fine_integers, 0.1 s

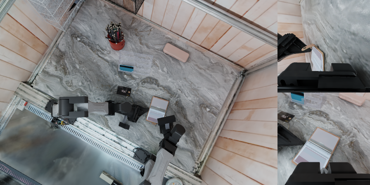R 238 -265 22, 56 46 -69, 64 -76 2, 0. L 253 -143 16, 16 -86 -49, -10 48 -87, 13. Camera 188 -124 1182, 12 6 -99, 47 -88 0
23847,-26549,2159,-25092,-9283,-10825,0,25326,-14274,1613,-2550,26303,-15380,1267

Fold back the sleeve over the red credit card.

23205,-26541,1820,-25260,-9059,-10315,0,25666,-14959,2171,-2461,26093,-15609,1294
